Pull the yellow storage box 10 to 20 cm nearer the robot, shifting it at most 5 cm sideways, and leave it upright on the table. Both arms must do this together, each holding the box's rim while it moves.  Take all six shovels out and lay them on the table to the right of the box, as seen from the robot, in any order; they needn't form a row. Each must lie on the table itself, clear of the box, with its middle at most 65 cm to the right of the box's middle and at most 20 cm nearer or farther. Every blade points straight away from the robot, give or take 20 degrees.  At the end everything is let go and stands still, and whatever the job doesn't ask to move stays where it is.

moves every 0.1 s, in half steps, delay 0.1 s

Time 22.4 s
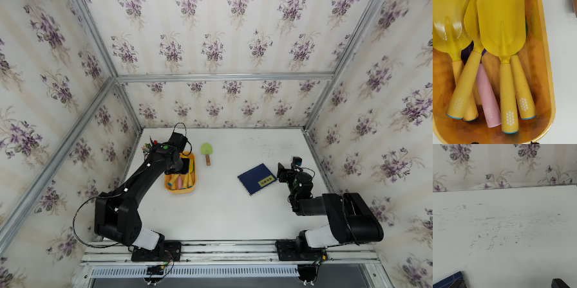C550 R585691376503524597600504496059 L455682360502595531600499496033

hold
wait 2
L498518506503494492500
L494534508508490484500
L493556514513484473500
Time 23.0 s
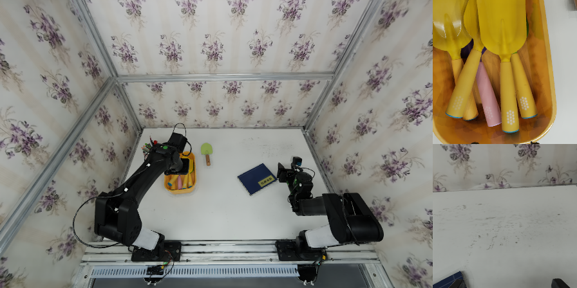C550 R585691376503524597600504496059 L454686359503596529600498498033

L496558524523478462500
L506550538530476460500
L513544545532478459500
L522538549531484468500
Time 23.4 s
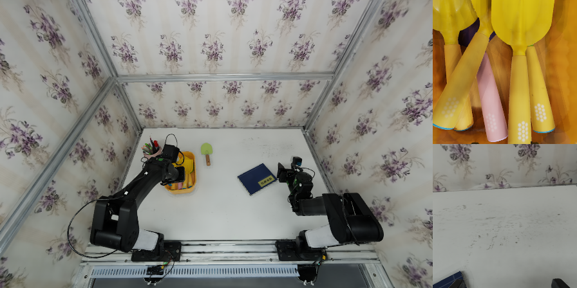C550 R585691376503524597600504496059 L451699357512593534598484510033

L525536548526490476500
L527532545523494484500
L526534540517496490500
L526538530512498493500
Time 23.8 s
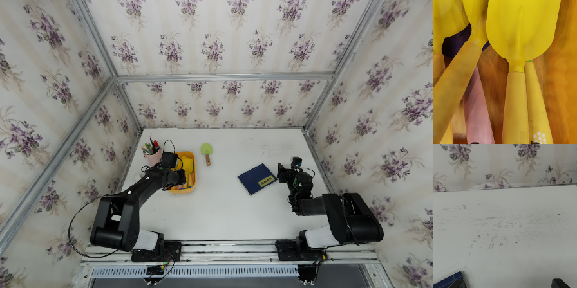C550 R585691376503524597600504496059 L452706360518589541596475513033

L524534526509500494500
L523530523509500497500
L520528521509498497500
L515524513
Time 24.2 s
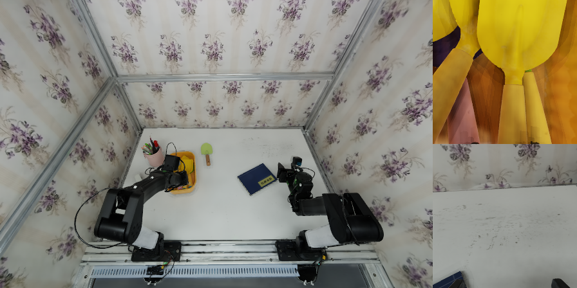C550 R585691376503524597600504496059 L455711362519588543596473512033

L510516509
L507508512
L506506509
L506506509501500498467
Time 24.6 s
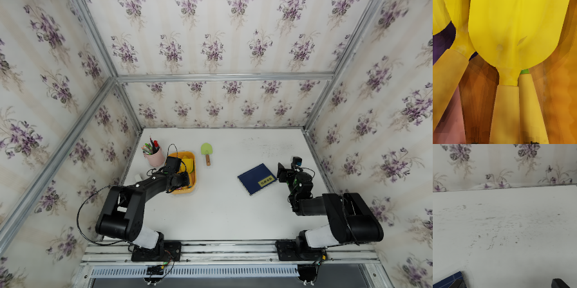C550 R585691376503524597600504496059 L455712363520587544595472512033

L506506506500500500467
L506506506500500500481
L505504503500500500481
L504504501500500500481
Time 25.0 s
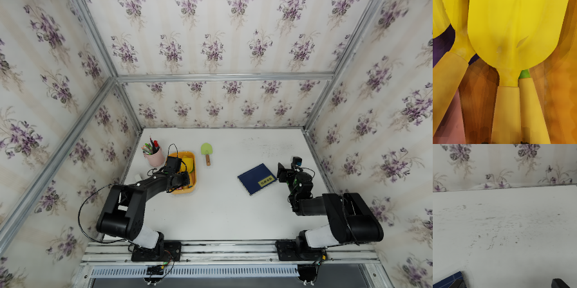C550 R585691376503524597600504496059 L455713364519587546595473512020

L504502498
L502502497
L502502497
L502502497
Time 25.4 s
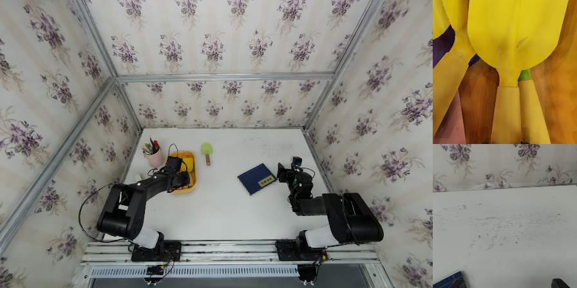C550 R585691376503524597600504496059 L455713364519587546595473512020

L502502497
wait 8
L494484501
L485468504
L484440506
L486414507
L487382513
L486360517509500501490
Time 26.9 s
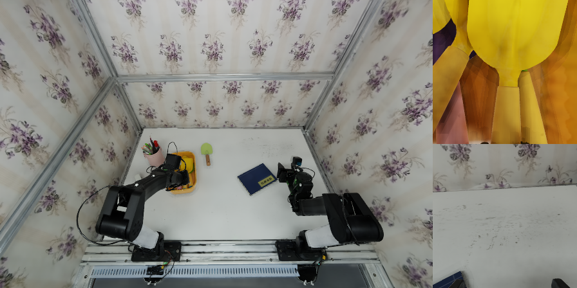C550 R585691376503524597600504496059 L455707363521589541595472512020

L516360526508498503490
L545372530505498503490
L586404541504496505490
L611434551501492506490
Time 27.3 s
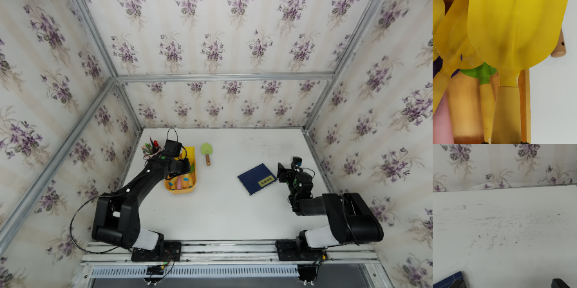C550 R585691376503524597600504496059 L465687368524586544595469507020

L615468558498486506490
L613478569501482506490
L609484578506480506490
L610490587511480505490
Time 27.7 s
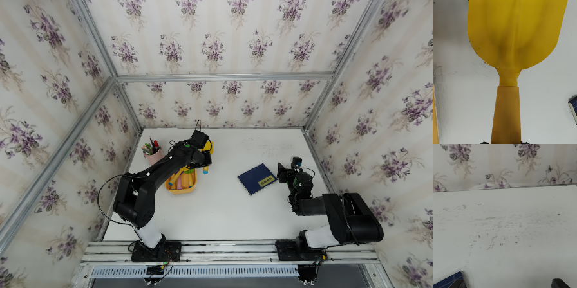C550 R585691376503524597600504496059 L489687376524589539596471507020

L609502588511480505490
L609512588511482505490
L607518589511482505490
L607518589511484505490
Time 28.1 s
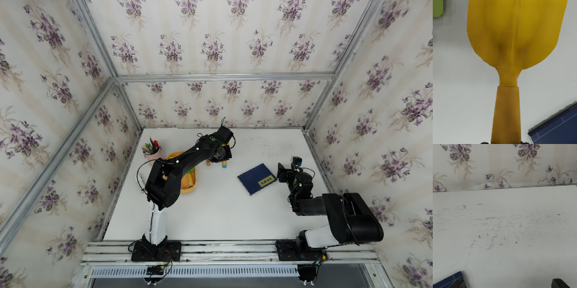C550 R585691376503524597600504496059 L512693387522589539596472510020

L589526579511484505490
L572536568509486504490
L535552548507486507490
L512560539507488507490
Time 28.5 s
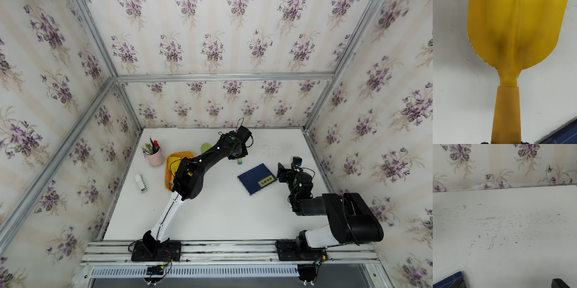C550 R585691376503524597600504496059 L531703396522589541595471511020

L492556530507488507490
L489542534512490503490
L489530534516490501490
L490528537516492501490
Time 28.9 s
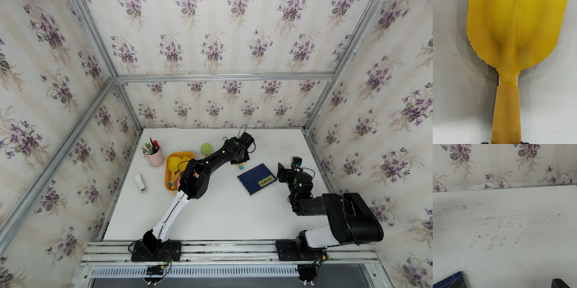C550 R585691376503524597600504496059 L531715395519591538596474513020

L490508537516492501490
L484504528511492502490
L481502521507492504490
L479502520507492504490
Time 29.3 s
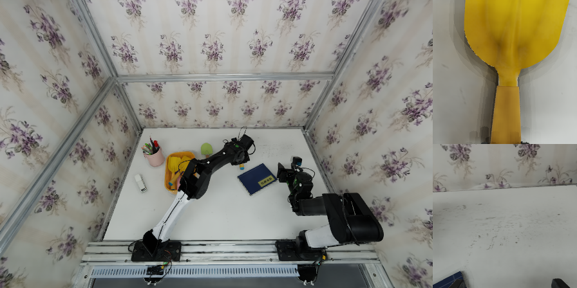C550 R585691376503524597600504496059 L532716398521588542595471513020

L479502517506494506514
L479502517506494506514
L479500513503494507512
L484496513504494505500
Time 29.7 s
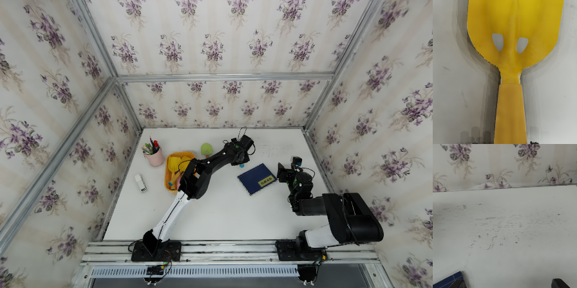C550 R585691376503524597600504496059 L531717398519588544595472513032

L488496511
L492496509
L489474505
L487450501
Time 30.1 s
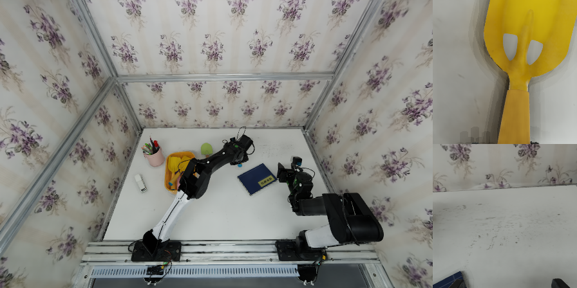C550 R585691376503524597600504496059 L529717399517588545596474515032

L479414498500502500500
L473376497500506500500
L448340484501512503500
L424318470501516506500
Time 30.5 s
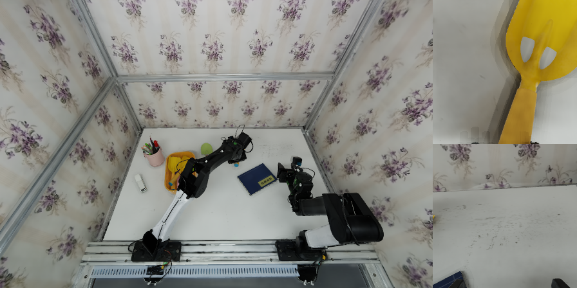C550 R585691376503524597600504496059 L524711399513590542596479516032

L392332446498520506500
L371368427497522508500
L356422413493524510500
L361454413494526508500
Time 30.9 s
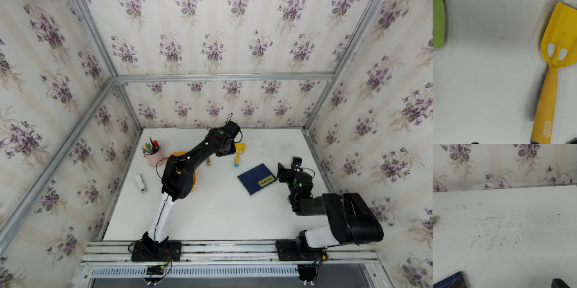C550 R585691376503524597600504496059 L502691390508592539598486512032

L370464422497526505500
L375460428502528501500
L377454432504528501500
L377454432507528500500
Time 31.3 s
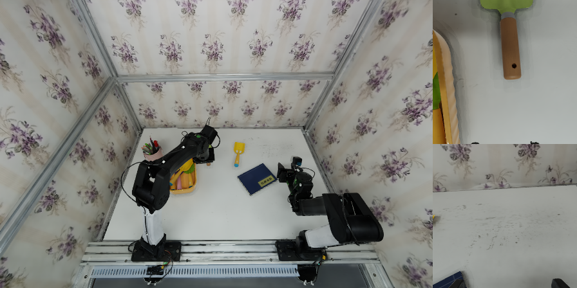C550 R585691376503524597600504496059 L476690377504595531600494506032

L377458432506530502500
L377466429503530502500
L387472431502530504500
L399476432499530504500
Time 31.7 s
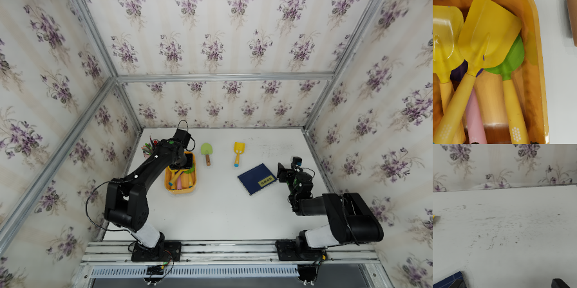C550 R585691376503524597600504496059 L451686367502595531600498501032

L430480443499528502500
L452484453500526500500
L484488467501522498500
L504490476501518496500
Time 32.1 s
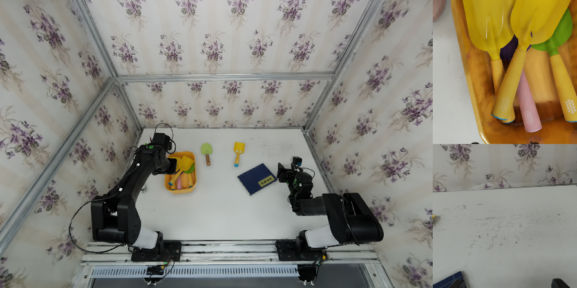C550 R585691376503524597600504496059 L438685360500596529600502494032

L516488487503514495500
L517488490504512493500
L516488491504510493500
L517488490504508493500
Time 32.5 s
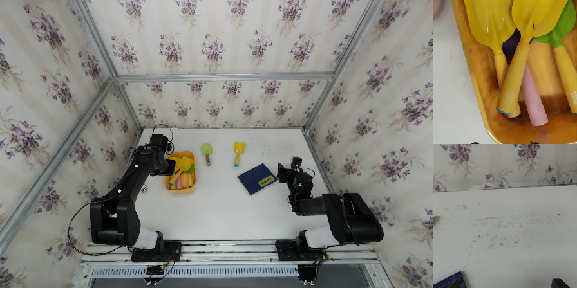C550 R585691376503524597600504496059 L439685359501596529599502490032

L513488492504506493500
L511492495503504495500
L507498497
L503502499
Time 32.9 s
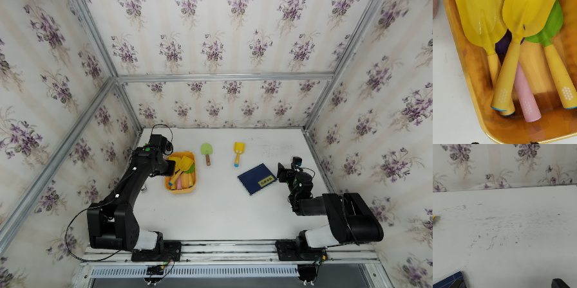C550 R585691376503524597600504496059 L440683359504595531599499488032

hold
hold
hold
L505518513504508505500
L509534526507516507500
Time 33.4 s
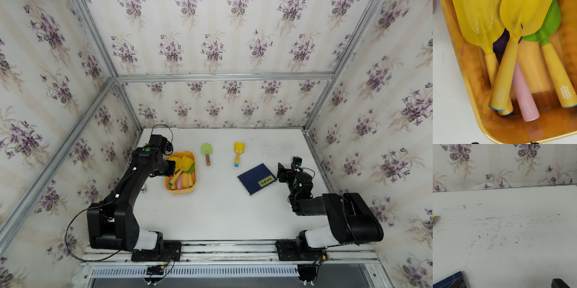C550 R585691376503524597600504496059 L440684358505595531599499487032

L516556544515528510500
L521566565523538513500
L521572572526540515500
L519566576529540515500
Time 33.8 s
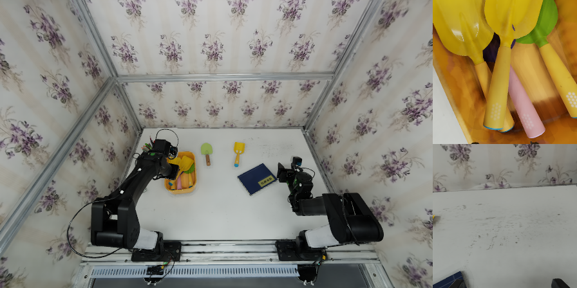C550 R585691376503524597600504496059 L443695362506594533596504472033

L513558569527530511500
L506554562523520508500
L502550550518512505500
L499548540514506505500
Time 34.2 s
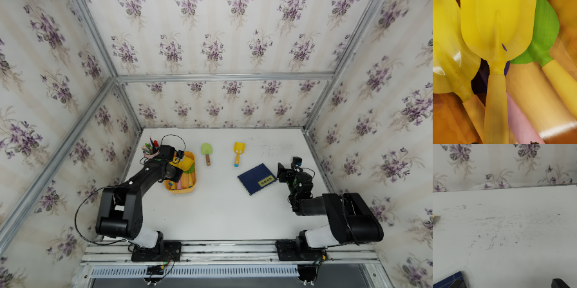C550 R585691376503524597600504496059 L444705367507592539591510460033

L496542534511502502500
L494536530511500502500
L495534525509500501500
L495534521506500502500
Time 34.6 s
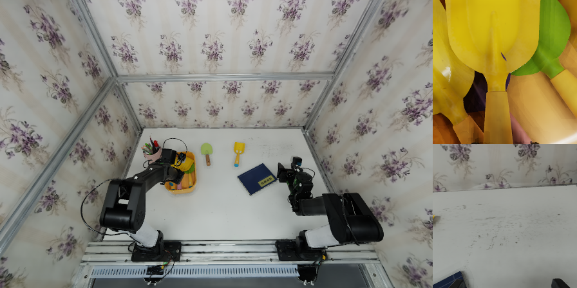C550 R585691376503524597600504496059 L444711369507591541590511459033

L494524520
L495516518
L494510513
L493508510
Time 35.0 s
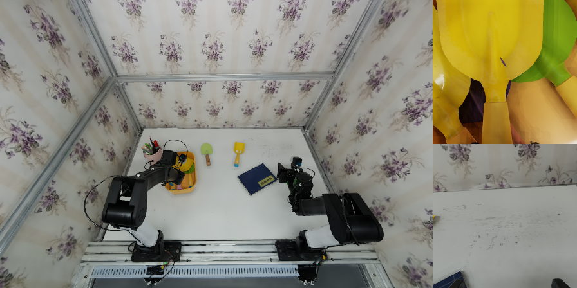C550 R585691376503524597600504496059 L445713370507590542590512458033

L493510510502498501467
L493508510502498501467
L493508507502498501479
L494508506502498501479
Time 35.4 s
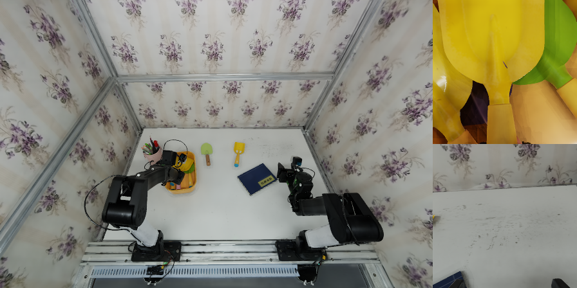C550 R585691376503524597600504496059 L444713371507590543590512458022

L495508504500498500479
L496508502
L496508502
L496508499
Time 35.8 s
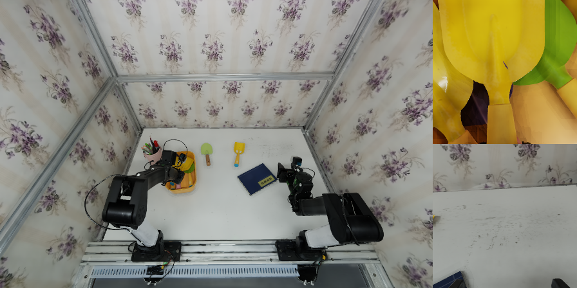C550 R585691376503524597600504496059 L444714372508590544590513458022

L497508498
L499506494
L499506494
L499506494
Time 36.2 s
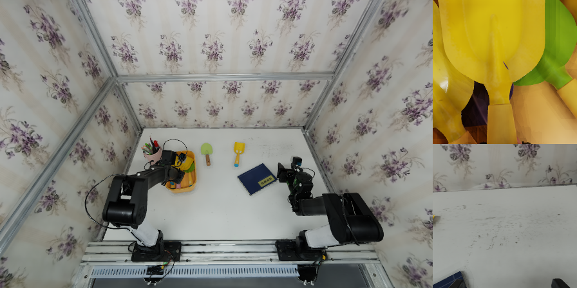C550 R585691376503524597600504496059 L444714372508589544590513459022

L499506494
L500488490
L500468486
L500440486
L500412486
L503378492
L505354503507498500490
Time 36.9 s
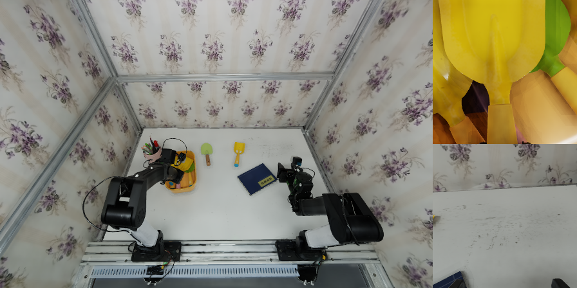C550 R585691376503524597600504496059 L444708370507591541590511458022

L538356519504494498490
L569372527501488496490
L609406542497482491490
L630444547493476488490
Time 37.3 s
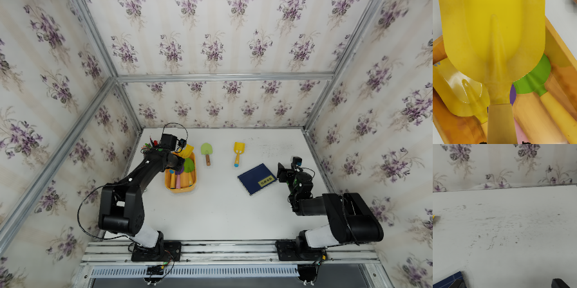C550 R585691376503524597600504496059 L453687379508588546591512461022

L632480551489468488490
L630490554492464487490
L626500561497462486490
L624506562500462486490
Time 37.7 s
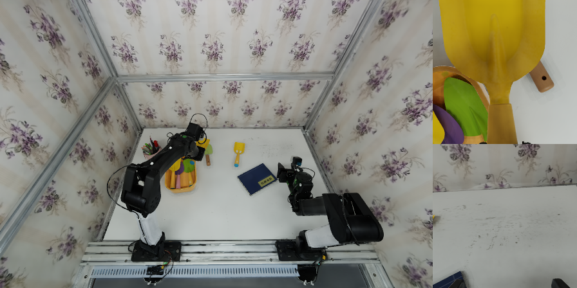C550 R585691376503524597600504496059 L477689389509591541595505470022

L624520562502462487490
L626528561502462487490
L610538552501464488490
L593542544501466488490
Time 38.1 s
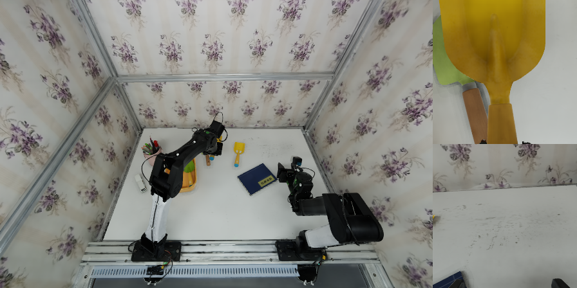C550 R585691376503524597600504496059 L498699401508591542599498484022

L560550526502474494490
L538554516502482497490
L519548508504488498490
L514540512508492498490
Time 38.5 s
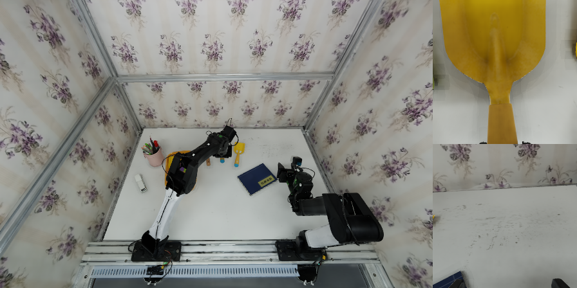C550 R585691376503524597600504496059 L506712403506592539600496493022

L512532508508496498490
L512528508508498498490
L510510509508498498490
L509502504506498499490
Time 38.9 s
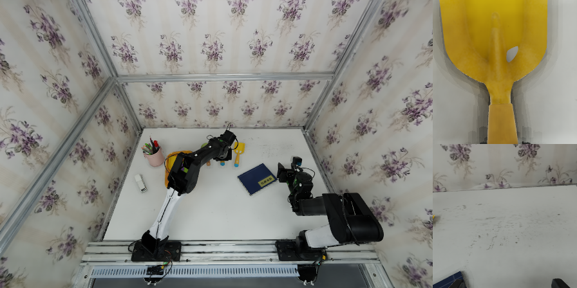C550 R585691376503524597600504496059 L506718404507591542600495494022

L507500497
L506498494
L504498493501498503514
L503498492501500503512
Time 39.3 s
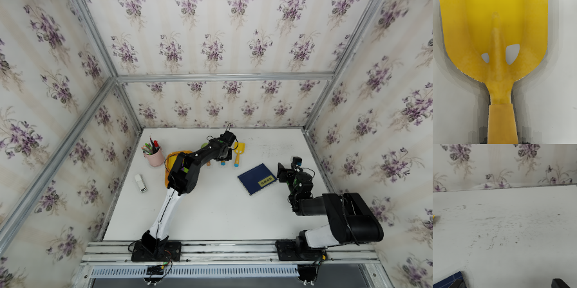C550 R585691376503524597600504496059 L507718405508590543600494495022

L501498496501498503511
L501498496
L502496497
L502496497
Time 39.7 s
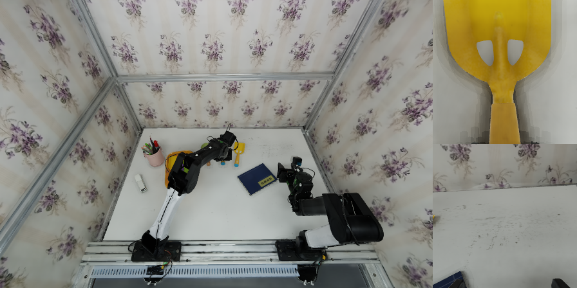C550 R585691376503524597600504496059 L507718405506590543600495496033

L499474497
L497454498
L496420499
L497386505
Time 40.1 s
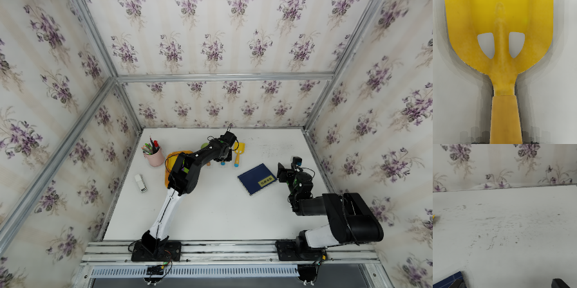C550 R585691376503524597600504496059 L506717404505591541600497496033

L482356495501496498500
L463338480498494499500
L427348451494492501500
L396358429494490501500
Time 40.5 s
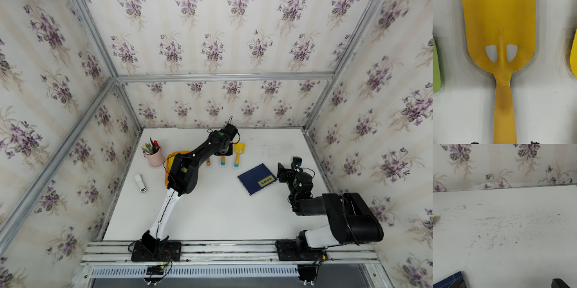C550 R585691376503524597600504496059 L505701402504592540600497497033

L367394415493488500500
L360428410494488498500
L366456412497492498500
L380468417499496494500
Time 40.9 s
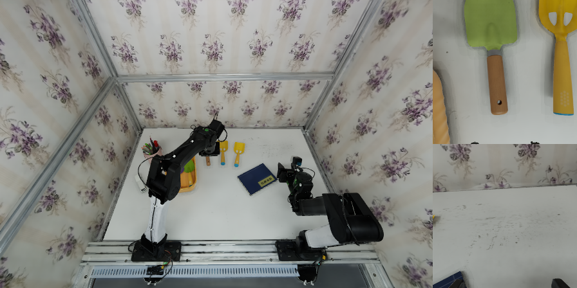C550 R585691376503524597600504496059 L481691386497594534600502506033

L389464425503498492500
L389460428506498492500
L391460429506498492500
L389464425504500493500
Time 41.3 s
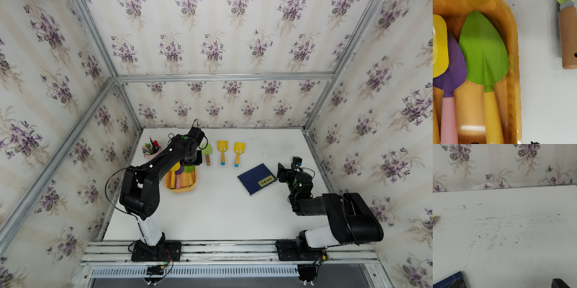C550 R585691376503524597600504496059 L461689372494595530599502511033

L403470432502502494500
L414474437502504494500
L438480449501506496500
L454486454499506494500
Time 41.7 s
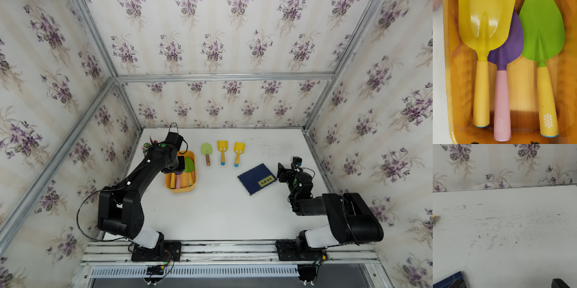C550 R585691376503524597600504496059 L444686362494595530599502515033

L480488469501508496500
L493488481501508496500
L503488488502508494500
L506488492502506494500
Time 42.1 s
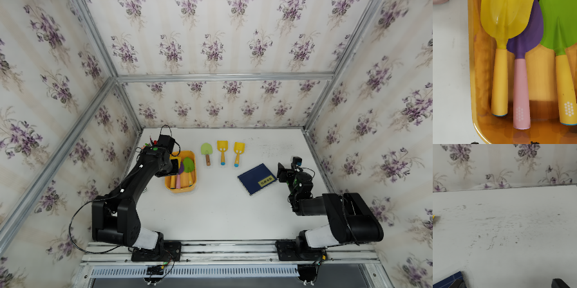C550 R585691376503524597600504496059 L441686359494595529599502514033

L503488492503504495500
L503488492503504495500
L502488494
L501492496
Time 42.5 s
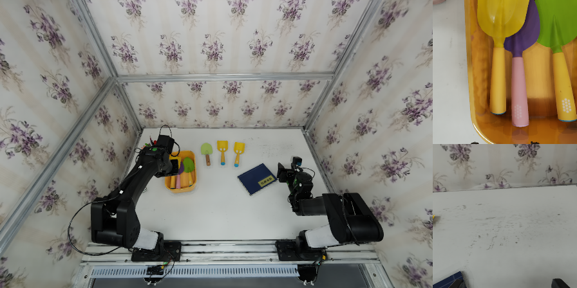C550 R585691376503524597600504496059 L441685359496595531599500512033

hold
hold
hold
hold
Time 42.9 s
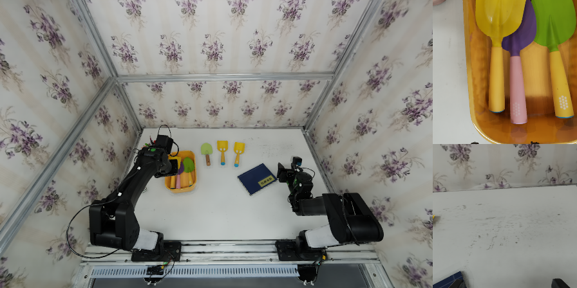C550 R585691376503524597600504496059 L442684358497595531599499512033

L499524523499500512491
L499546545498502521491
L497578575498504535495
L497596597500504543500
L491592595505504542500
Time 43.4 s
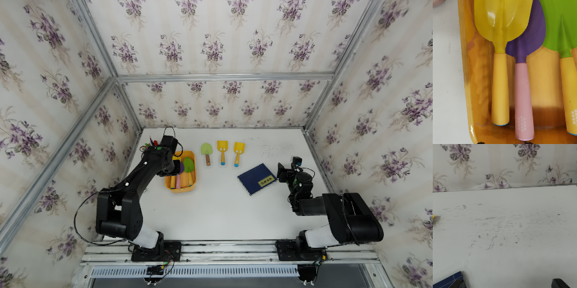C550 R585691376503524597600504496059 L442695364487596525599511509025

L484576588513502538500
L479558570516502526500
L480556551515500517500
L482554531509500511500
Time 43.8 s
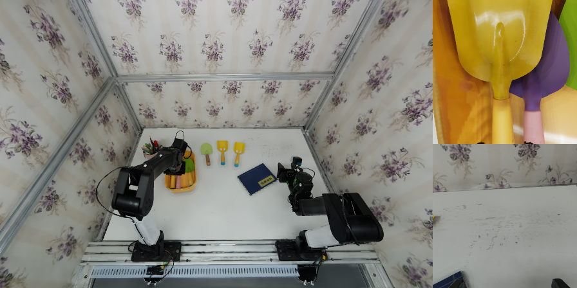C550 R585691376503524597600504496059 L440707372475593527597524507025

L485552522506500509500
L484546520507500507500
L483544518506498506500
L484534516506498506500
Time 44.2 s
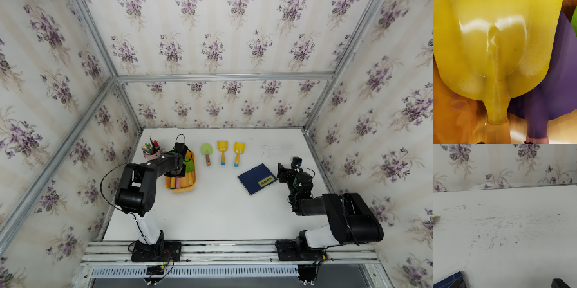C550 R585691376503524597600504496059 L438714373474592528597525507025

L490522515504498505500
L494514513504500505500
L495512511
L493512507501498506475
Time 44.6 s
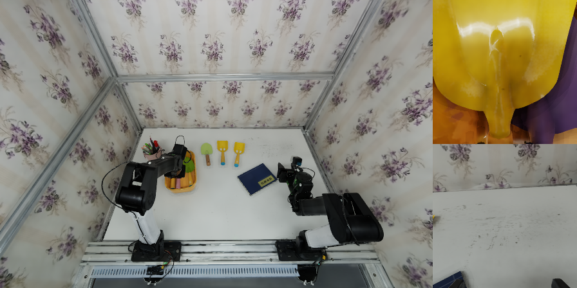C550 R585691376503524597600504496059 L438715374474592530597525507025

L493512507501498506475
L494512506499498504484
L494512506499498504484
L495512504499498504484
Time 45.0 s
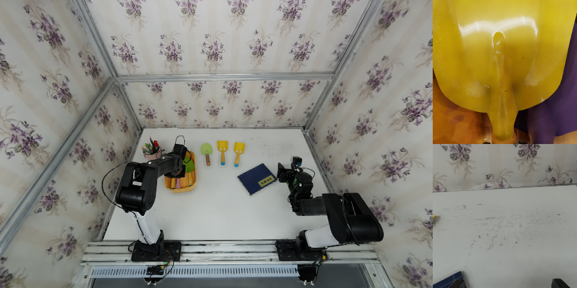C550 R585691376503524597600504496059 L438715374474592530596525507017

L495512504
L495512504
L495512504
L495512504
L495512504
L496512502
L496512502
L496512502
L506494499
L514476493
L516448494
